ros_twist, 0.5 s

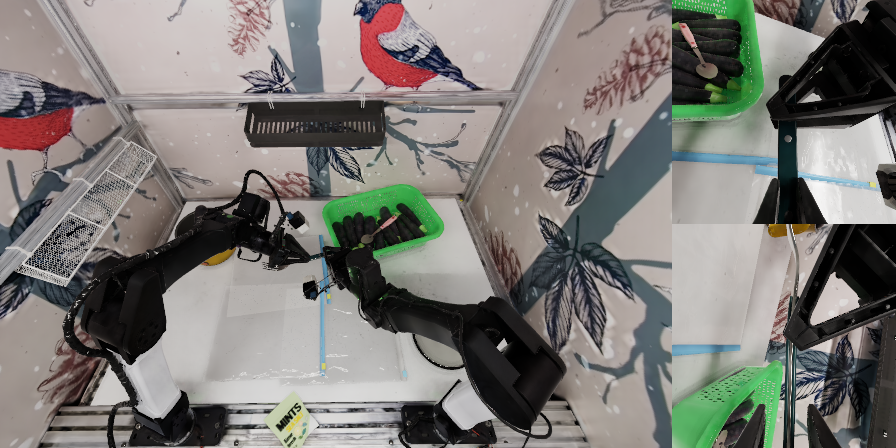R 366 -34 170, 79 53 -32, 24 22 95, 27. L 357 30 171, -4 -84 -55, -95 -13 27, 14. Camera -52 -58 795, 64 0 -77, -1 -100 -1

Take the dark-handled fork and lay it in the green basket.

right_twist: {linear: {x: 0.000, y: 0.000, z: 0.000}, angular: {x: -0.01, y: 0.00, z: 0.00}}
right_gripper: {position: 0.000}
left_twist: {linear: {x: 0.001, y: 0.001, z: -0.002}, angular: {x: 0.00, y: 0.00, z: 0.00}}
left_gripper: {position: 0.007}
